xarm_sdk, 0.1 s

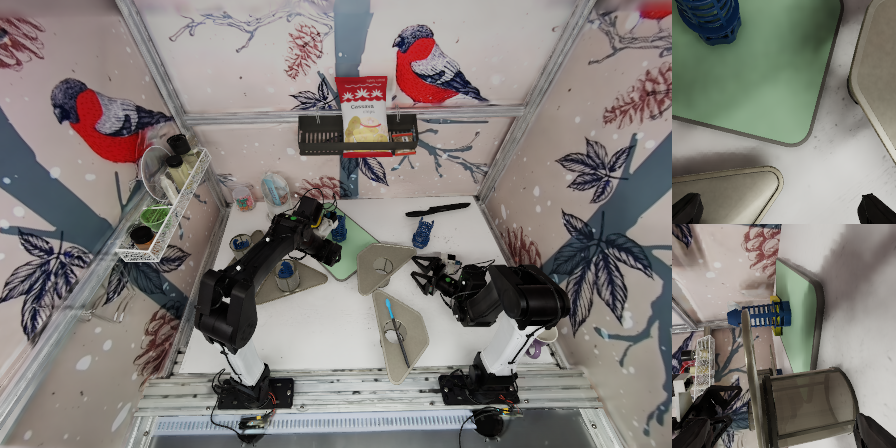R 343 -185 86, 69 71 -18, -14 -11 -98, 76. L 361 110 155, 26 -35 -90, -57 -81 15, 88. Camera -131 70 880, 65 1 -76, -1 -100 -2
right.set_servo_cartesian([342.5, -184.9, 85.6, -100.1, 1.4, -44.4])
right.set_gripper_position(729)
left.set_servo_cartesian([361.4, 110.5, 154.9, 170.5, -24.6, -31.4])
left.set_gripper_position(845)

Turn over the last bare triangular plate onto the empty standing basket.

right.set_servo_cartesian([337.7, -180.2, 96.0, -97.0, 0.1, -41.4])
right.set_gripper_position(731)
left.set_gripper_position(849)
